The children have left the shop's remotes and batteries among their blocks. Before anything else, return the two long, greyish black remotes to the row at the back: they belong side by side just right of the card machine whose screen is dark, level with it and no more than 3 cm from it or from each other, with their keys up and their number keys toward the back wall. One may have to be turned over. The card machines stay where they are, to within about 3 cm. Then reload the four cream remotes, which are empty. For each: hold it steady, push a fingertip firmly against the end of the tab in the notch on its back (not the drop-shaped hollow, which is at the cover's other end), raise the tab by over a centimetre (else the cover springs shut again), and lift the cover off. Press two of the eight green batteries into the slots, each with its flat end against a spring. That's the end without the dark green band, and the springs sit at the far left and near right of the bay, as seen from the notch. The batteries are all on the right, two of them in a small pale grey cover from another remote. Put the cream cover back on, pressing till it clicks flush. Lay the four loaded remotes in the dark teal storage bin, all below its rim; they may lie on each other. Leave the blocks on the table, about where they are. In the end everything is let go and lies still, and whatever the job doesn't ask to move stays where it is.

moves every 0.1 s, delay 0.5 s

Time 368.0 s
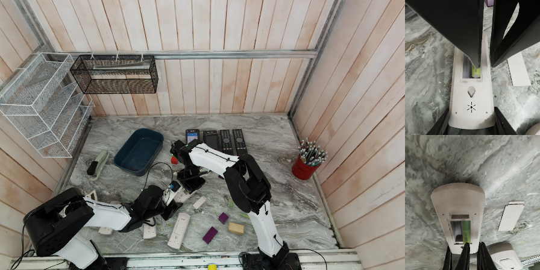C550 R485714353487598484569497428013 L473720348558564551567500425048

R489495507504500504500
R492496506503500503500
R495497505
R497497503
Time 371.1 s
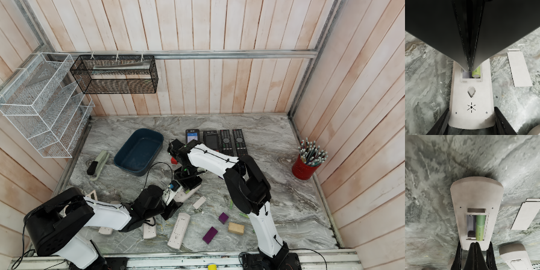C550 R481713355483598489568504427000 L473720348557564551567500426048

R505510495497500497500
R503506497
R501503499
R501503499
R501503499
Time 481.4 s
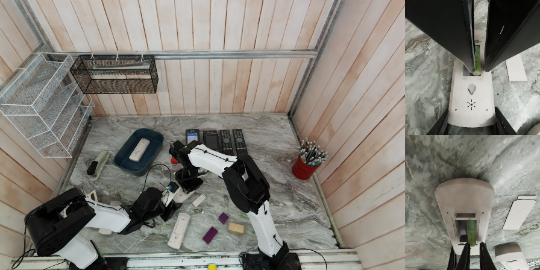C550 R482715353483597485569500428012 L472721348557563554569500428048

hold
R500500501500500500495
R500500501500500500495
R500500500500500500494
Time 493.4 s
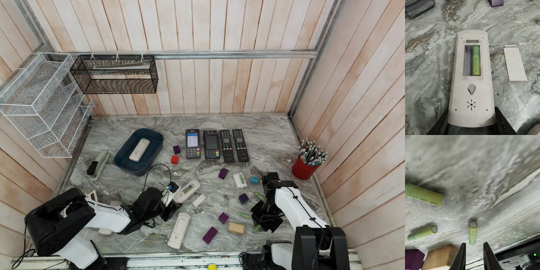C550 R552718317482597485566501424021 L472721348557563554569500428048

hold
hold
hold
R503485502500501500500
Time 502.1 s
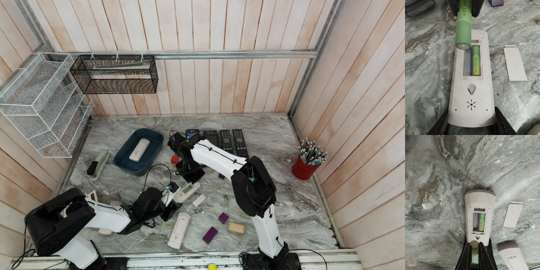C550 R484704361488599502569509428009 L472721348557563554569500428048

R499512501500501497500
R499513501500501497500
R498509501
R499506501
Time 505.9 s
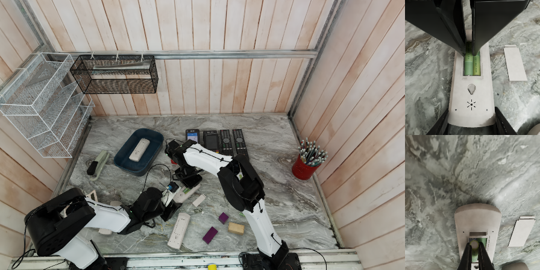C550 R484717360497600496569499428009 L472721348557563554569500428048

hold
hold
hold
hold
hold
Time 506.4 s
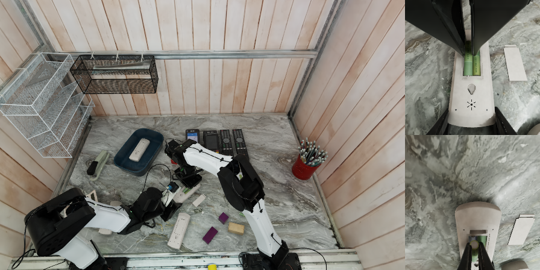C550 R484716360497600495569499428009 L472721348557563554569500428048

R500500503498501503500
R499500504495501507500
R498500505492501510500
R497501507490501511500
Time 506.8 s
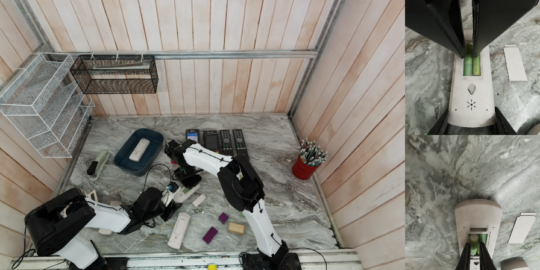C550 R484716359496600494570499428012 L472721348557563554569500428048

R497501506493501509500
R496500503495500506500
R497491503499500503500
R498482504
R499483504
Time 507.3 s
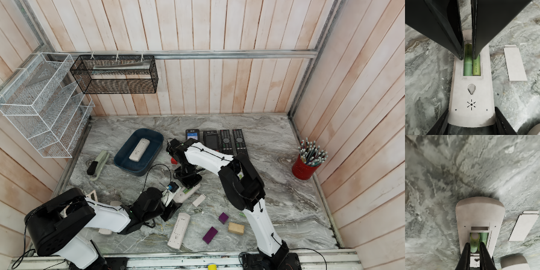C550 R483716359491599489570499428012 L472721348557563554569500428048

R501488502
R504494499
R504495499
R505497500501501502500
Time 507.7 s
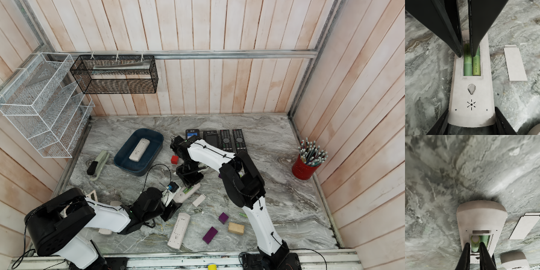C550 R483715360486598485570499428012 L472721348557563554569500428048

R505500500502501503500
R504500499502501503500
R501493502503501504500
R498488505504501504500
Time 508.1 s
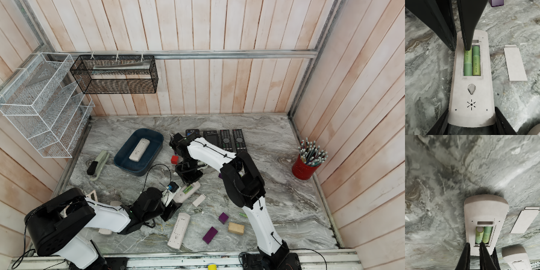C550 R482713361485598485570499428012 L472721348557563554569500428048

R499487505504501504500
R499489504503500503500
R500489503503500503500
R500491503502500502500
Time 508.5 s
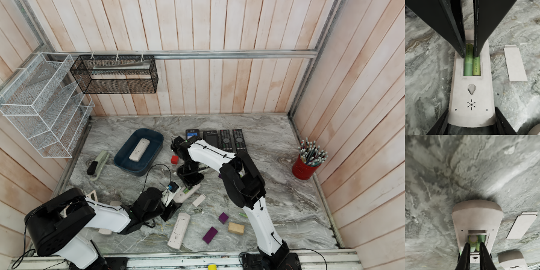C550 R484716359487598483570497428012 L472721348557563554569500428048

R500494502
hold
hold
hold
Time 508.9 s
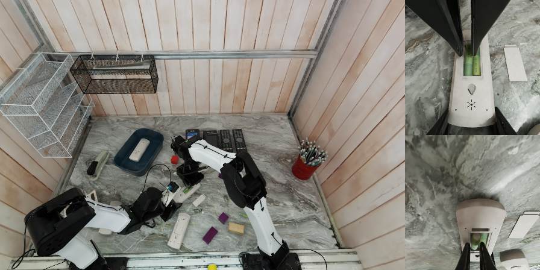C550 R483715360485598485570500428012 L472721348557563554569500428048

R500501500500500500509
R500501500500500500509
R500501500500500500505
hold
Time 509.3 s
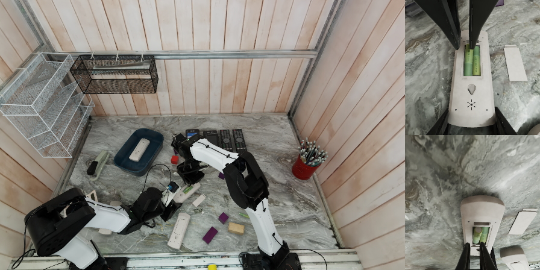C550 R483713360483598487570502428012 L472721348557563554569500428048

hold
hold
R502507500499501499500
R503514500498501497500
R503514500498501497500
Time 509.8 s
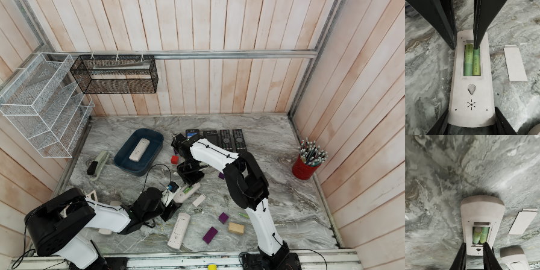C550 R483713360483598487570502428021 L472721348557563554569500428048

R503514499498501497500
R499513502498501497500
R495513506497501497500
R496513505497501498500
R498511502497501498500
R502501498497501497500
R503491498497501497500
R503492498498501497500
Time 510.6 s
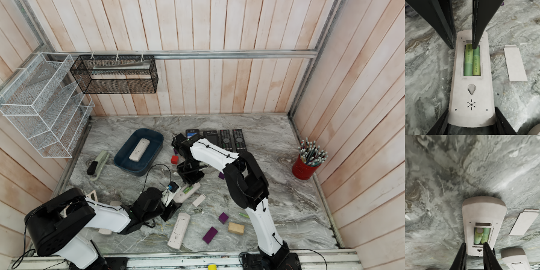C550 R483713361483598487570503428021 L472721348557563554569500428048

R503497497497501497500
R505503495497501497500
R504503496498501498500
R504505496
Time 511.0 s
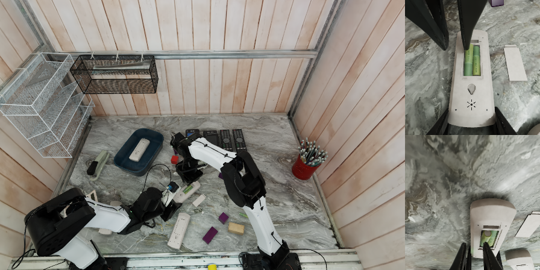C550 R482713363483598487569503428021 L472721348557563554569500428048

R506507494500501500500
R506508494501501500500
R503502497
R498496503504501503500
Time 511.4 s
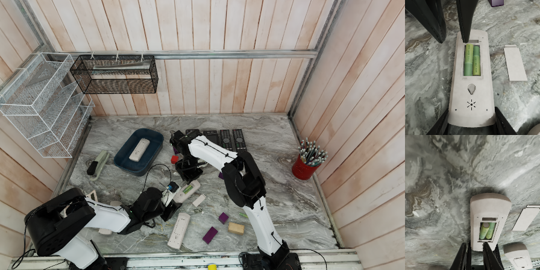C550 R482711363483598487569502428021 L472721348557563554569500428048

R497494504503501503500
R499496502
R499497502
R500497501
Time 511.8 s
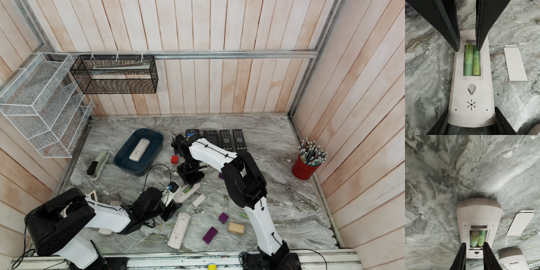C550 R484714360485598484570499428021 L472721348557563554569500428048

R500497501
R500498500
hold
hold
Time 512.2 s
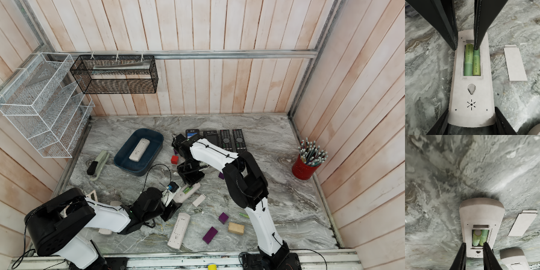C550 R484714361484598486569502428021 L472721348557563554569500428048

hold
hold
R500500500500500500494
R500500500500500500494
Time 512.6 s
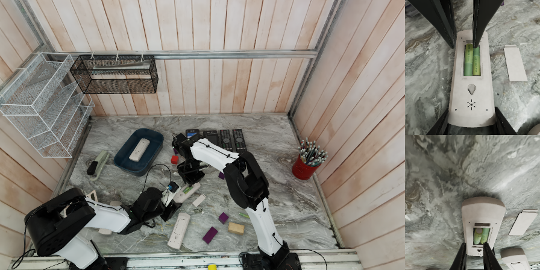C550 R483713361483598487569503428021 L472721348557563554569500428048

R500500500500500500490
R500500500500500500491
R500500500500500500493
R500500500500500500495
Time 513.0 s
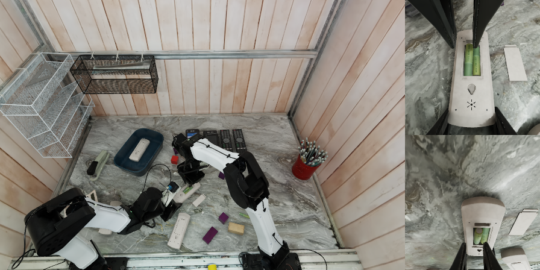C550 R483713361483598487569503428020 L472721348557563554569500428048

hold
hold
hold
hold
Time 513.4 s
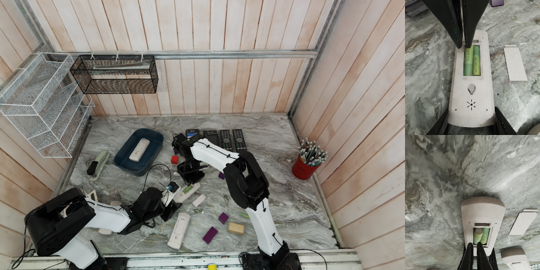C550 R483713361483598487569503428004 L472721348557563554569500428048

R502508498499499498500
R504516497497499497500
R504515497497499497500
R502513498498499498500
R502512498498500498500
R501512498498499498500
R503515497497499497500
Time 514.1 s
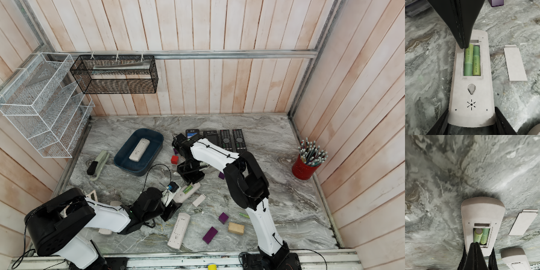C550 R484713361483598487569502428000 L472721348557563554569500428048

R504519496497499496500
R507526494495500494500
R510531493494500492500
R512536492493499491500
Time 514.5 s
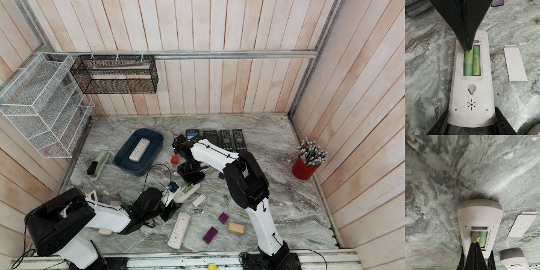C550 R484714360483598487569502427000 L472721348557563554569500428048

R515542490492499489500
R516545488491499488500
R518549487491499487500
R517546487491499487500
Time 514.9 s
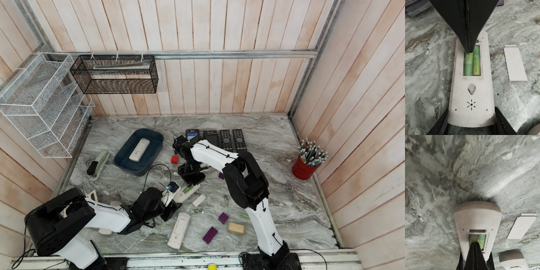C550 R484715360484598486569501427000 L472721348557563554569500428048

R517543488492499488500
R511525493495499493500
R504509497498499497500
R502494498500499498500
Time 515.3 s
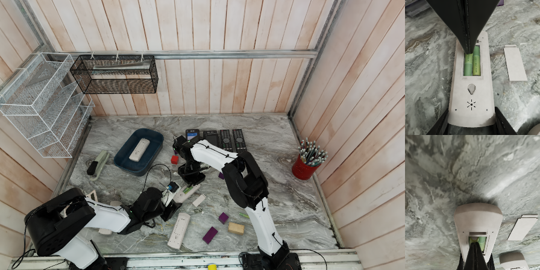C550 R484716360484598485569500427000 L472721348557563554569500428048

R500479499501499500500
R501478499
R502477500
R504481497503499502500
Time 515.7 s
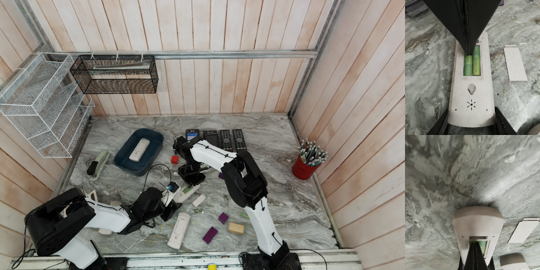C550 R485717360484598485569500427000 L472721348557563554569500428048

R506486494503499502500
R515492483506499504500
R520497479508499506500
R521498479510499507500
R508495493510499507500
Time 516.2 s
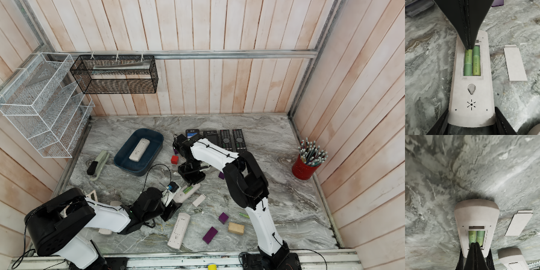C550 R485713360484598485569500427000 L472721348557563554569500428048

R501499502509499506500
R501505503506499503500
R503511500502499500500
R503511501500499498500
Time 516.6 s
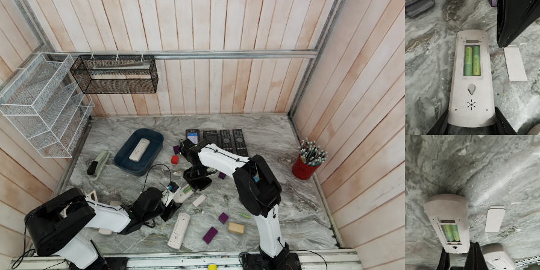C550 R492712352482598487569503427000 L472721348557563554569500428048

R501510503500499498500
R501512502499499497500
R502515501498499497500
R503517500497499496500
